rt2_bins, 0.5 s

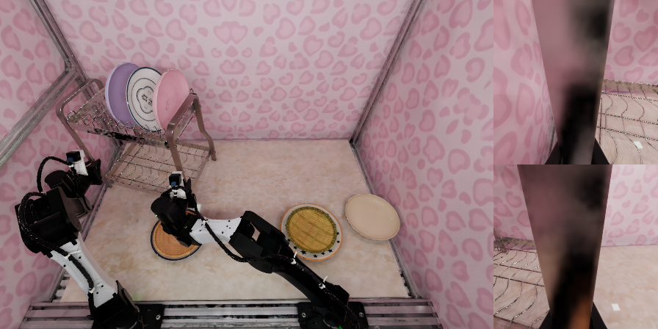R 398 167 150, 100 -4 -9, -4 -100 -1, 21. L 500 531 146, 99 -3 -10, -3 -100 -1, 21. Camera -130 -52 873, 64 0 -77, -1 -100 -1

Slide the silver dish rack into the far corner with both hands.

0 139 89 128 128 128 146 255 116 94 128 127 128 146 255
